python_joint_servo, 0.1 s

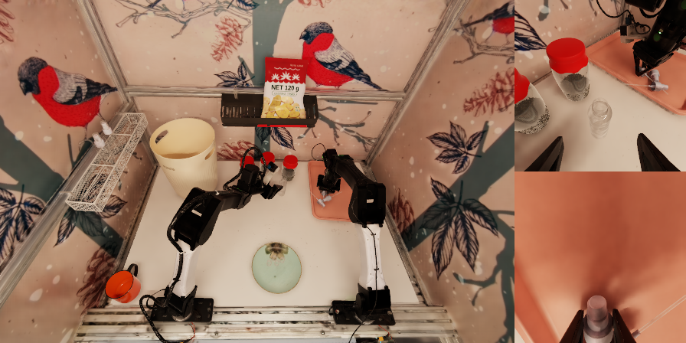R joints 5 144 124 -63 2 20, 508 -268 22, 11 -3 -99, -26 -96 0, 25. L joints -27 118 73 20 22 10, 472 -14 128, 56 -71 -43, -79 -61 0, 66. Camera -153 78 916, 66 -1 -75, 1 -100 3
right.servo_j([0.086, 2.511, 2.164, -1.098, 0.035, 0.348])
right.gripper.move(0.025)
left.servo_j([-0.475, 2.064, 1.266, 0.344, 0.392, 0.181])
left.gripper.move(0.066)

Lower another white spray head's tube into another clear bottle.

right.servo_j([0.083, 2.511, 2.169, -1.087, 0.037, 0.344])
right.gripper.move(0.010)
